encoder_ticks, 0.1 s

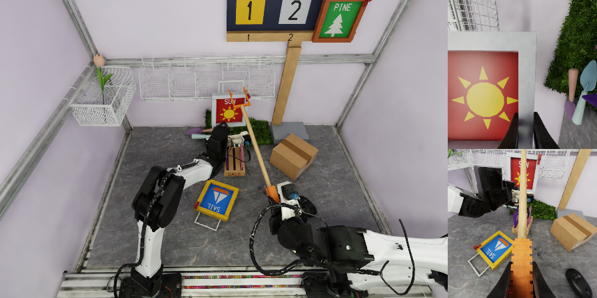R joints 84 54 50 -32 61 33, 180 -86 283, 91 27 -31, 28 -96 0, 21. L joints -35 116 79 31 -24 89, 547 57 220, 98 -12 -13, -13 4 -99, 16. Camera -117 64 877, 63 -1 -77, -1 -100 0
3003,2667,2617,1679,2740,2422,21,1646,3367,2941,2398,1775,3059,16

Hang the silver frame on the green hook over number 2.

3003,2667,2617,1679,2740,2422,0,1634,3371,2973,2454,1766,3080,0
